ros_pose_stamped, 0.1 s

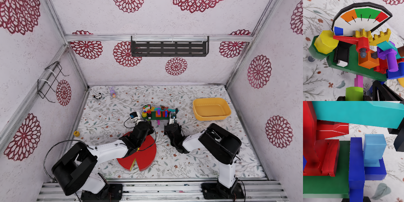R 384 -72 46, 92 2 -40, 2 -100 0, 12. L 329 73 126, 84 -31 -45, 4 -78 62, 18. Camera -129 61 885, 64 -1 -77, -1 -100 0
right_pose: {position: {x: 0.3839, y: -0.0723, z: 0.0457}, orientation: {x: -0.836, y: -0.006, z: -0.548, w: 0.006}}
right_gripper: {position: 0.0119}
left_pose: {position: {x: 0.3290, y: 0.0726, z: 0.1259}, orientation: {x: 0.833, y: 0.175, z: 0.444, w: 0.279}}
left_gripper: {position: 0.0175}

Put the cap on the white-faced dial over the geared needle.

right_pose: {position: {x: 0.3839, y: -0.0722, z: 0.0456}, orientation: {x: -0.836, y: -0.006, z: -0.549, w: 0.006}}
right_gripper: {position: 0.0000}
left_pose: {position: {x: 0.3532, y: 0.0666, z: 0.1354}, orientation: {x: 0.804, y: 0.191, z: 0.463, w: 0.321}}
left_gripper: {position: 0.0035}
